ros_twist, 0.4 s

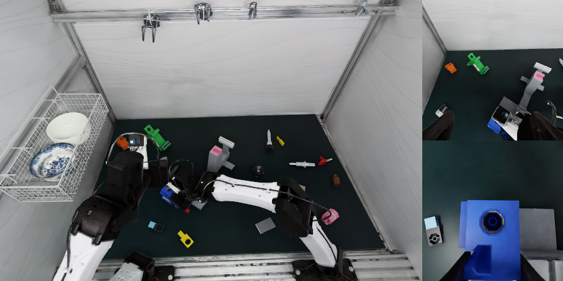R 257 197 87, 31 46 -83, 82 -58 -1, 48. L 251 253 338, 88 -5 -47, -5 -100 0, 89. Camera -129 82 875, 64 -2 -77, -4 -100 -1

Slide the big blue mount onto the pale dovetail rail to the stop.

right_twist: {linear: {x: 0.003, y: -0.001, z: -0.001}, angular: {x: 0.00, y: 0.00, z: 0.00}}
right_gripper: {position: 0.035}
left_twist: {linear: {x: 0.000, y: 0.000, z: 0.000}, angular: {x: 0.00, y: 0.00, z: 0.00}}
left_gripper: {position: 0.089}
